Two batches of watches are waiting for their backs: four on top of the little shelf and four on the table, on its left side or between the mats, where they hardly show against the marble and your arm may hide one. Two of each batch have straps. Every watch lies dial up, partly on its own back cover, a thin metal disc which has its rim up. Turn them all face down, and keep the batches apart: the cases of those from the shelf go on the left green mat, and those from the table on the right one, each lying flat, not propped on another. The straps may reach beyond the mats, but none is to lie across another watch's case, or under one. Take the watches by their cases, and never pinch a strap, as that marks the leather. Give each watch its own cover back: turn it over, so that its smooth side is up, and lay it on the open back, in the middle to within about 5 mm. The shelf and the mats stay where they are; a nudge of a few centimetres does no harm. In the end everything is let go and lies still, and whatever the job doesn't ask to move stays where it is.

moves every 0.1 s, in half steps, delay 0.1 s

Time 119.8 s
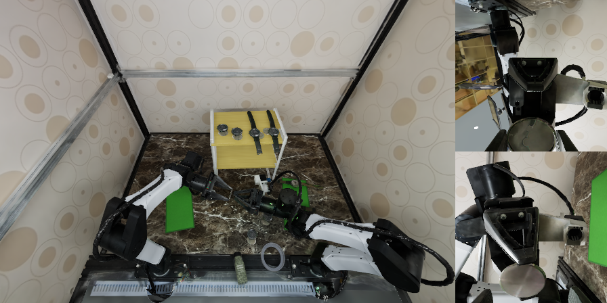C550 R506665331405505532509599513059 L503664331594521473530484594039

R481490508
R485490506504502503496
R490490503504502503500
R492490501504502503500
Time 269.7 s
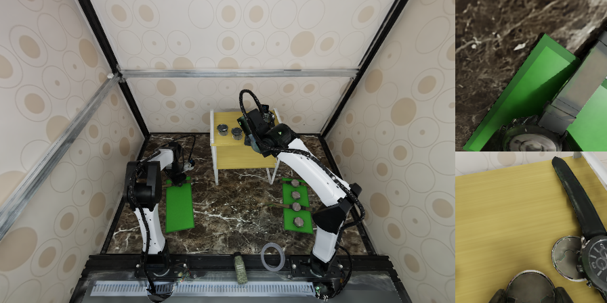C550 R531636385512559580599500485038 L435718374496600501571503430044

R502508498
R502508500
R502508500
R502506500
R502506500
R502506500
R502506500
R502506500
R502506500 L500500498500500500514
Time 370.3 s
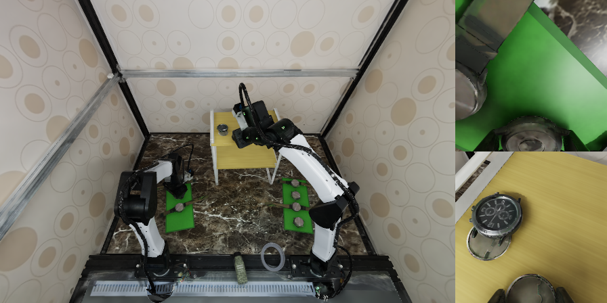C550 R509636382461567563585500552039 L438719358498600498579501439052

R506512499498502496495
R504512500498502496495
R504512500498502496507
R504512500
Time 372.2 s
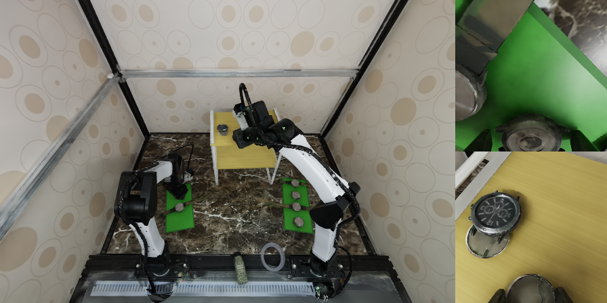C550 R510636382461567563585500552039 L438719357498600498579500439063

R521450475509502507500 L500418502
R522426467512500513500 L529404503513502490500
R518404466517498520500 L558408493520502483500
R503414461512498531500 L582426478523504475500
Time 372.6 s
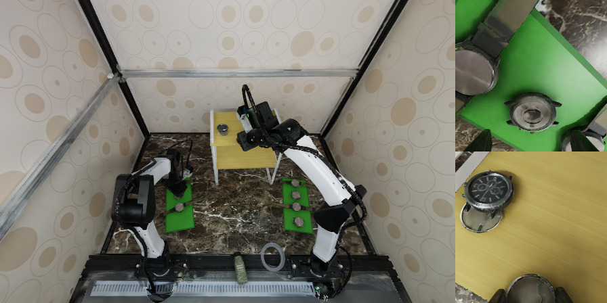C550 R516636376465571561586498551039 L440708358500600504579502438063

R491424459509496541500 L595444472524504469500
R481436464507496543500 L581464474520500469500
R470444469504496550500 L580466482524498469500
R459442475503496558500 L585460489530498466500
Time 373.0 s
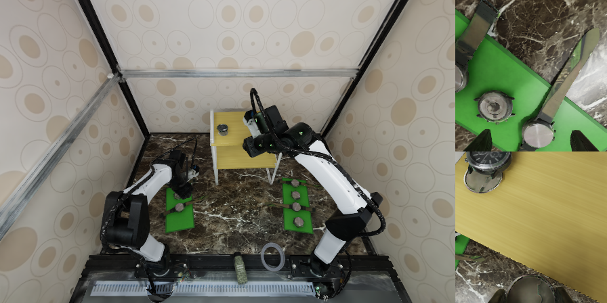C550 R520637368463574556586505550039 L452702352511598513577500436063

R456438483505496558500 L578462494528500468500
R455432481504496562500 L580456496532500466500
R453428482504496564500 L584454498534500464500
R458428487505496560500 L576458497530500466500
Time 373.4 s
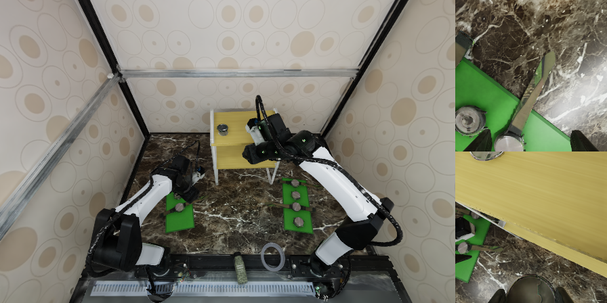C550 R519642361454575548585522548039 L463698348524594525576499435063

R456428483503494560500 L578450498532500464500
R456428483504494564500 L583446500536500461500
R456430485505494558500 L574452499532500466500
R458430483503494560500 L576442497534500464500
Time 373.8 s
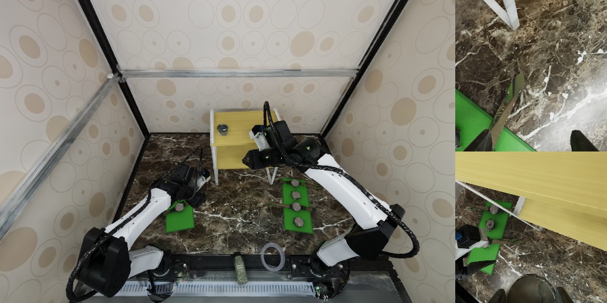C550 R519646355445573540582538543039 L473694344536586536574498432063

R456426483504492562500 L578434498536500461500
R458428487505492558500 L570440499532500466500
R460426483505492560500 L568434498536498463500
R457424481504492562500 L568428498538496463500
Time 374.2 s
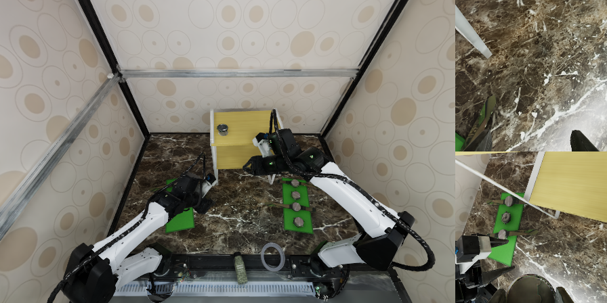C550 R519649351435568534576553538039 L483689340548575545571496430063

R460426483505492558500 L560432497534496466500
R462422483505492560500 L562420496538496463500
R460422483504492562500 L562412496539494459500
R464422486507492558500 L556418495536496463500
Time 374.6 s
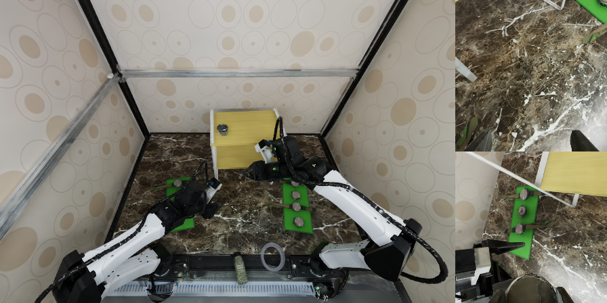C550 R518653345427562528568567530039 L492683334558563552569497427063

R464418486505490558500 L551408492537494459500
R464414486505490560500 L547398490539494457500
R466416488507490556500 L541404489535494459500
R468418486505490556500 L534392486537494457500
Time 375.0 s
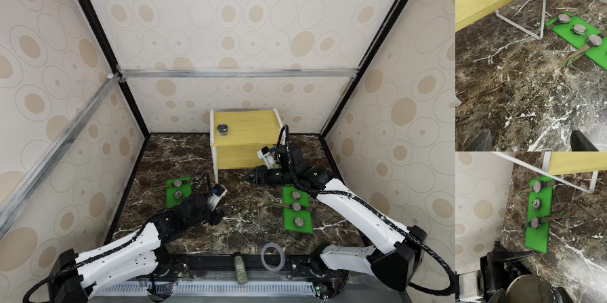C550 R518655341419554522558579521039 L499676329567547557565499424063

R468414486505490560500 L528386484539492455500
R470414490509490555500 L524394483535494457500
R472414485505488558500 L512386484537494453500
R472408487505488560500 L505384489537494453500
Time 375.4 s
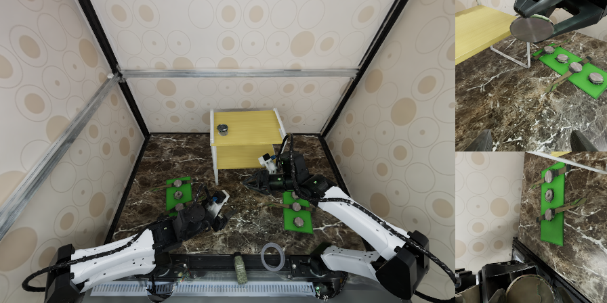C550 R517657338412545518547588511039 L503667324573530562565501424063

R474408489509488555500 L501396490531496458500
R476408487509488555500 L500396498528496464500
R478402487511488555500 L498402502524496469500
R482406486511488553500 L500414502521498473500
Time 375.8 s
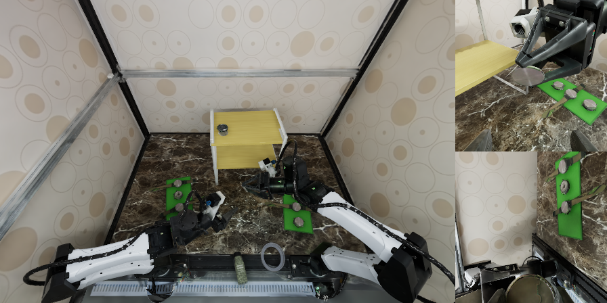C550 R516659336407533515534594500039 L503658323575514565565501424063

R482404486513488553500 L505420507517500476500
R482404486514488551500 L509424511513500478500
R484406486514490549500 L512428513512500480500
R486404486518490546500 L514426512512500480500
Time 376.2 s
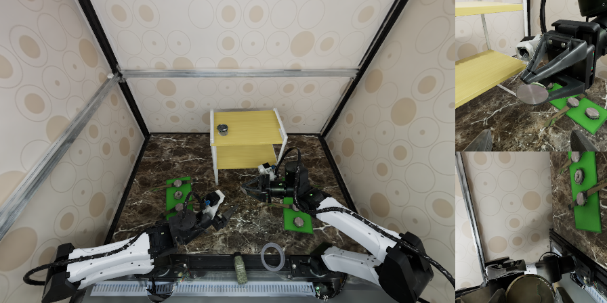C550 R515659335403523513522597490039 L504657324574511566566502425063

R488404485521490542500 L513422510511502478500
R488406483523490539500 L515420510511502476500
R488408481525490535500 L518422512511502478500
R488412483526490533500 L515424508511502478500
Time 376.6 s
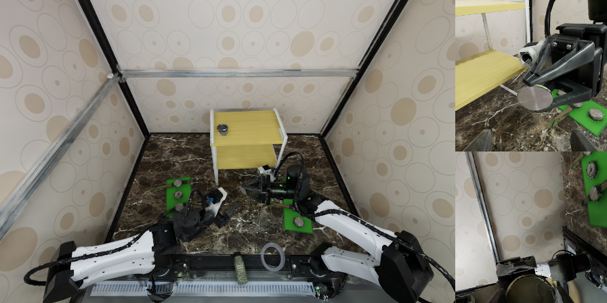C550 R514658334402515513513598486039 L506656326574512566567502426063

R490414483528490529500 L511426505511504478500
R490416485529490527500 L506426501511504476500
R492420485529490525500 L504426500511502476500
R492424485529490523500 L504426500511502476500
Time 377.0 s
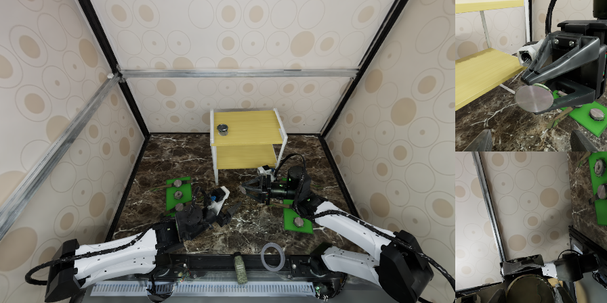C550 R514657334402512513510598485039 L507657327574513566566502425063

R492426485529490523500 L504428500511502478500
R492430487527492521500 L504434500512502480500
R495436493527494519500 L502452498508502485500
R498444496522498515500 L500474498505502491500
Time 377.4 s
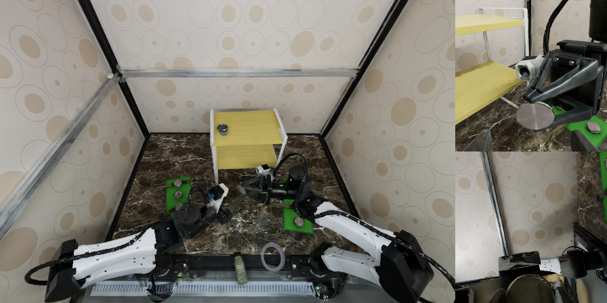C550 R513653332401507509506599490039 L507649327575504566566500425063

R498456502518500512500 L500490498
R499464504515500508500
R499474504511500507500
R499484504506502503500
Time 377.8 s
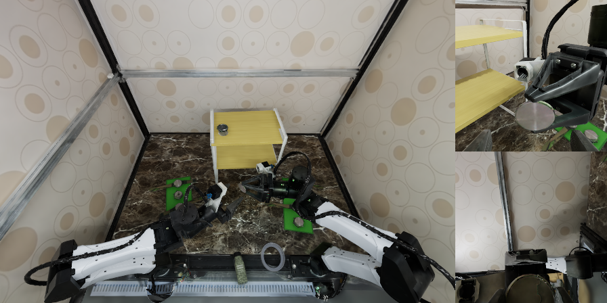C550 R513648332400502509502600497039 L507647326576501565565500424063

R500496504
R500504504
R500504504 L500504502
R500504504 L500504502
R500504502 L500504500
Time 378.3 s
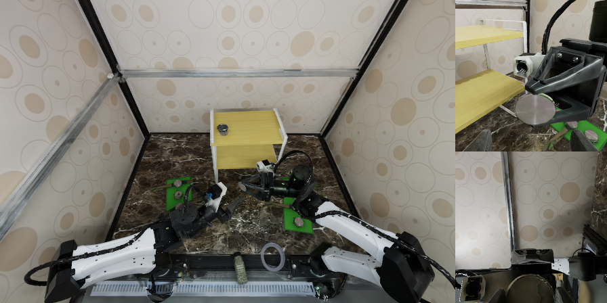C550 R513647332400501509501600498039 L507647327575501566566500425063

L500504500
L502504500
R500504502 L502504500
L502504500
hold
L500504500
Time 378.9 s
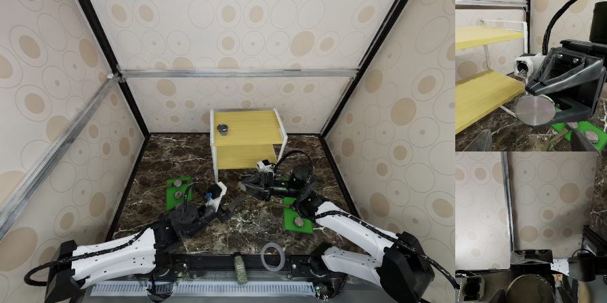C550 R513647332400501509501600498039 L507647327575501566566500425063

L500504500
hold
hold
hold
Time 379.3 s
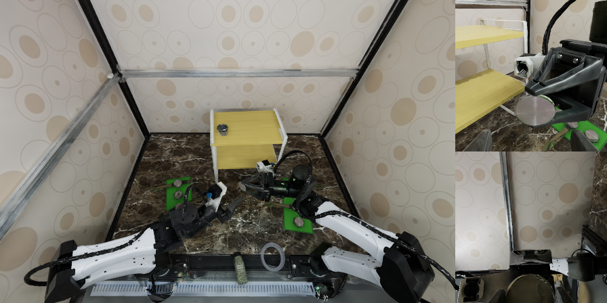C550 R513647332400502509502600498039 L507647327575502566566500425063

L506502503
L511500507
L520496512
L522492515
L518486514501498494500
L513480510503498492500
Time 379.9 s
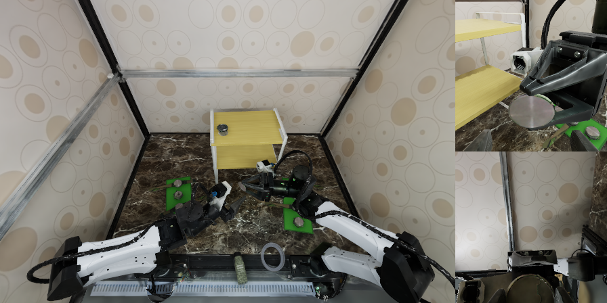C550 R513647332400502509502600498039 L511650329575507565565501424063

L509476511503500490500
L512474513505500489500
L509478511503500492500
L509480509503500492500
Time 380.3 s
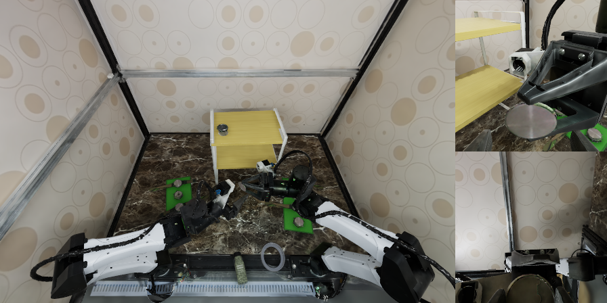C550 R513647332400502509502600498039 L513650330575506565566501424063

L509480509503500492500
L507480509503498492495
L505482505503498492495
L500480504503498492494
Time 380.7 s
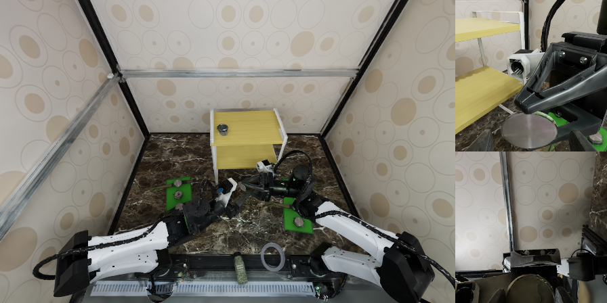C550 R513647332400502509502600498039 L514650331575506565565501424059

L498480502503498492500
L498482502503498492500
L498482502503498492500
L498486502501498494500
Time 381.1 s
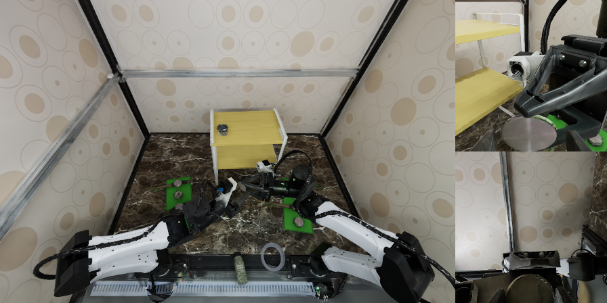C550 R513647332400502509502600498039 L514648331576504565565500424056

L498490502
L498496502500500498495
L498498502500500498495
L498502500500500500494
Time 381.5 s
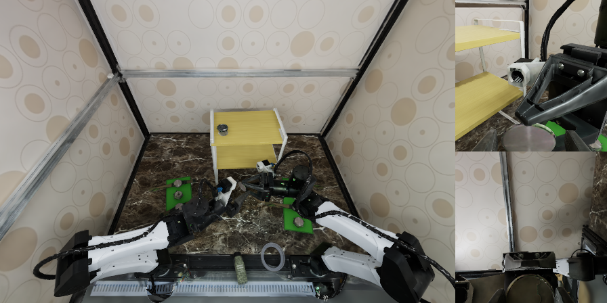C550 R513647332400502509502600498039 L514647331576502566566500424051

L498502500500500500494
L500504500500500500494
L500504500500500502494
L500504500498500502494
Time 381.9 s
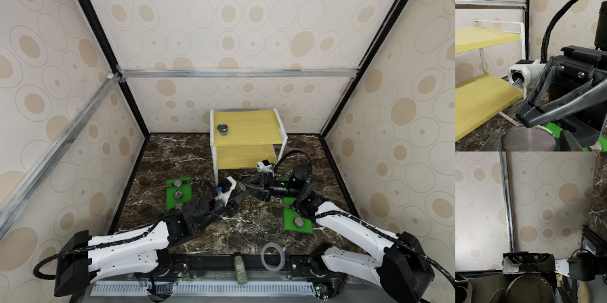C550 R513647332400502509502600498039 L514646331575501566566500425043

L500506500498500502494
L500506500498500502494
L502506498498500502494
L500506498498500502495
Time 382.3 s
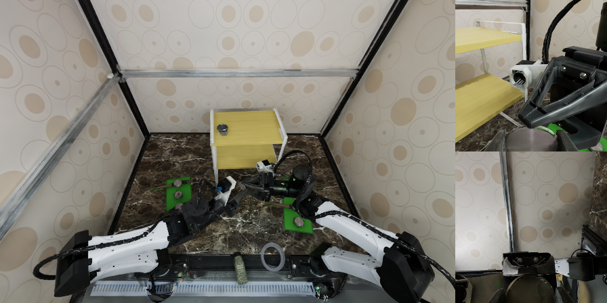C550 R513647332400502509502600498039 L514646331575501566566500425039

L500506498498500502495
L500506500498500502507
L500506500
L500504500
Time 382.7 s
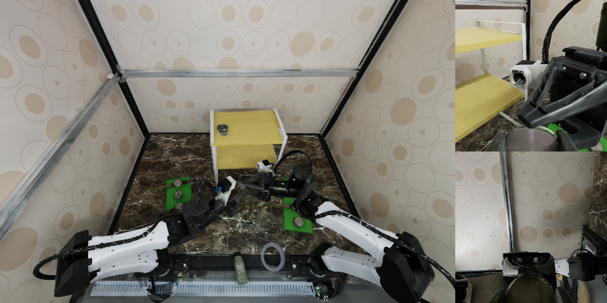C550 R513647332400502509502600498039 L514646331575501566566500425039

L500506500
L500504500
L500504500
L500504500
L500504500
hold
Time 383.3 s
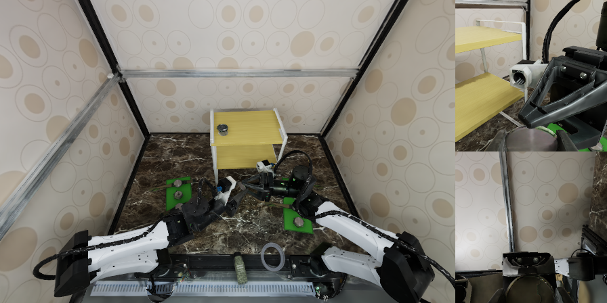C550 R513647332400502509502600497039 L514646331575502566566499425039

hold
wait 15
R500500500500500502514
R500498500500500502511
R500500500500500500506
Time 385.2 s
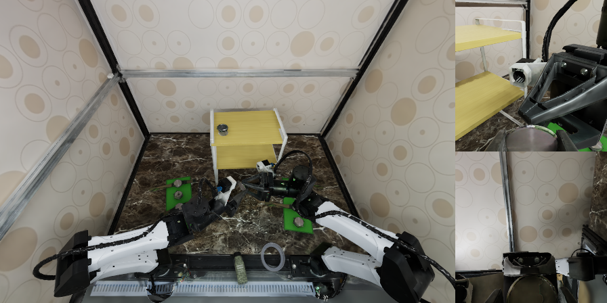C550 R513647332400501509501600498050 L514647331575503566566500425039

L500496500
L500496500
L500496500
R510502503 L491496491
R521502505 L482496482
R531496510502498498500 L462506483498500500500
R539492509 L448516486495498505500
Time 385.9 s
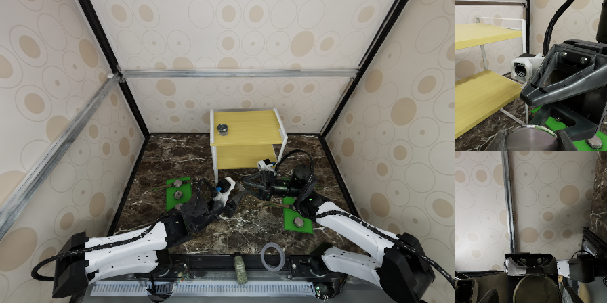C550 R515646334401501511501600499050 L512647330576503565566500424039

R517478504508496487500 L438538504484498518500
R494464499516496480500 L436556520475498529500
R476458503523496471500 L437572528468500536500
R473472511522498465500 L441568525464504537500
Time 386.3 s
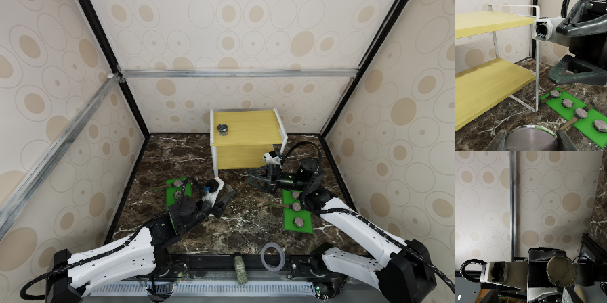C550 R517635336401502511503599511050 L500653333571516568569501427039

R478508517512502466500 L459544511473508526500
R477528529507504461500 L461538509473510526500
R476534535507504459500 L459540509473512528500
R480526533508504465500 L465526510479510523500
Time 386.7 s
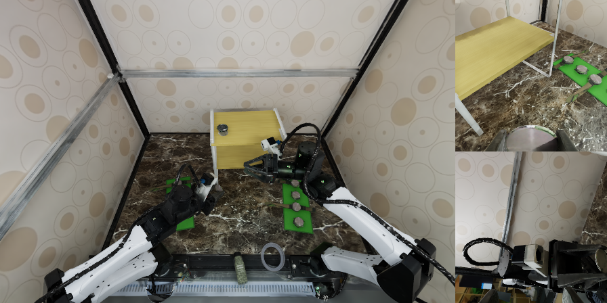C550 R513628340402512514515596524050 L491662337567538564570498428039

R484518534514502464500 L461532513479510525500
R485522538515502462500 L459538513477512527500
R486524534510502467500 L464526515483510522500
R487526538512502464505 L460528517481510525500
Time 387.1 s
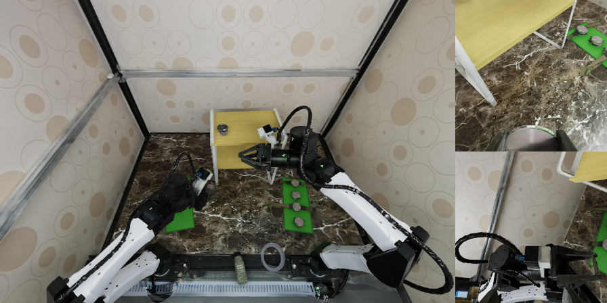C550 R510623347404521518526589536050 L482669342559556558571497430039

R489530540513502462505 L458532515479512527500
R490528535510500467500 L462520515485510522500
R491530541514500464500 L458524517483510524500
R493536543513500462500 L452532518479512527500
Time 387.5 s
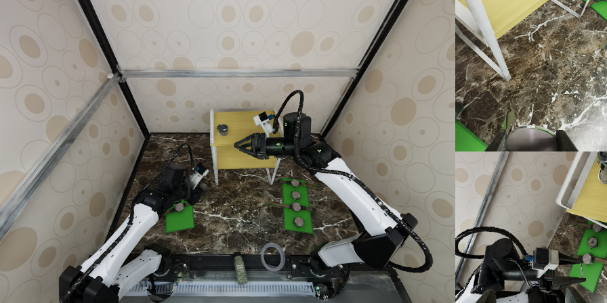C550 R508620354407530523537581545054 L475676345552570549570497429039

R493534539512500466500 L460526517483510522500
R495538541512502464505 L452530520481510525500
R497540545513502462505 L450534516479510527500
R495536541510500467500 L456526520483508524500
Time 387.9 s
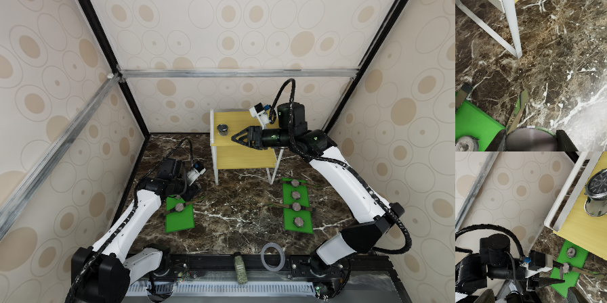C550 R506618363412537529547570554058 L467682349543581538569497428039

R495540545512500466500 L446532521481506527500
R498548547511500462500 L438536520478506531500
R497546541510500467500 L440530522481504529500
R499548540512502464500 L436536520478504531500
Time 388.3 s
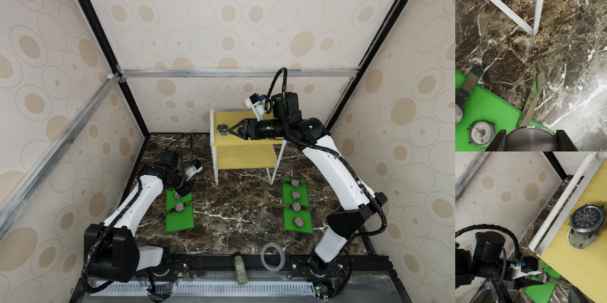C550 R505617372417542536555556561058 L459687353534590528569497428039

R501552538511502462500 L430540517476506533500
R498548532510500467505 L435534516478504531500
R496552533514500464500 L429538513474504535500
R497558529513500462500 L428538507472504536500
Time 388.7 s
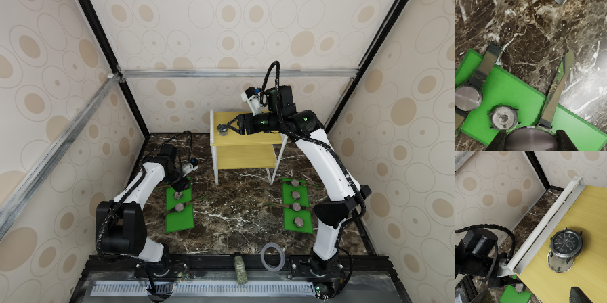C550 R505617378423547543562542566063 L451693357522596518569498427039

R497552523510500467500 L438530506476504531500
R497552523512502464500 L443534497474502531500
R499554522512502464500 L451534492475502529500
R498552518510502467500 L459530491477502527500
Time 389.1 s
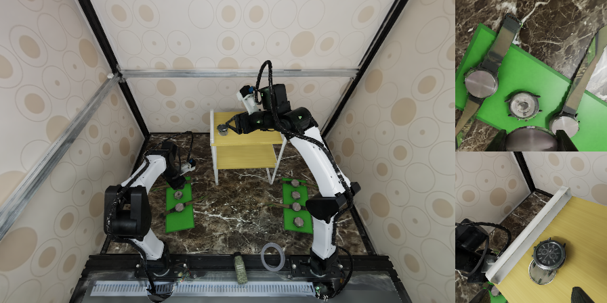C550 R504618383429550550567526569063 L443699360509599508568500427039

R498554516508502469500 L468530488482502520500
R498554514506502471500 L478526487486502516500
R496550513505502473500 L484524488489502511500
R494548513503500475500 L488528487491502509500
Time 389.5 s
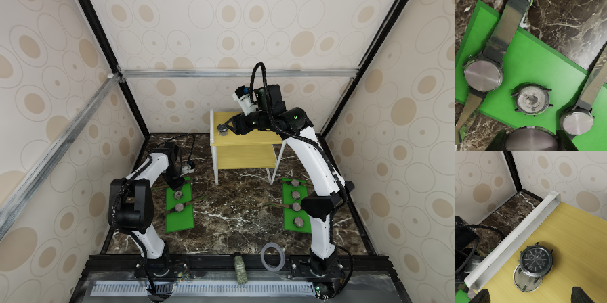C550 R504620385435552556570513570063 L440702360502600503568501427039

R493548511500500480500 L488530487491500507500
R493552509496500482500 L490532485491500505500
R493552507494500485500 L492534483491500505500
R491552505492498487500 L492532483491500505500
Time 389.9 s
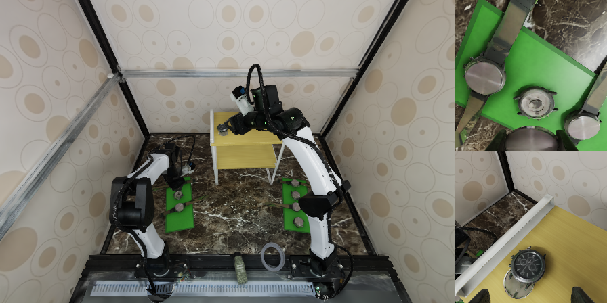C550 R503620387438552559571506570063 L440705360501600503568502427039

R489552505492498487500 L492526483491502505500
R488548503491498489500 L492520485491500505500
R488546503491498491500 L494518483491500505500
R488544503491498491500 L494516481491500505500
